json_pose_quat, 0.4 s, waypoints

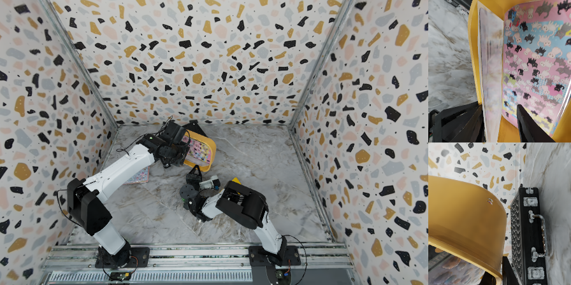R 342 17 133, 99 -10 -3, -3 -1 -100, 6. L 366 69 206, 48 -24 -84, 75 -39 54, 39. Camera -123 -52 880, 64 -1 -77, -1 -100 1
{"right": {"position": [0.342, 0.017, 0.133], "rotation": [0.465, -0.485, 0.527, -0.519], "gripper": 0.006}, "left": {"position": [0.366, 0.069, 0.206], "rotation": [0.235, 0.819, 0.501, 0.150], "gripper": 0.039}}

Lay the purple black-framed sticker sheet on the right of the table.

{"right": {"rotation": [0.466, -0.485, 0.528, -0.519], "gripper": 0.000}, "left": {"position": [0.366, 0.070, 0.205], "rotation": [0.234, 0.819, 0.502, 0.148], "gripper": 0.033}}
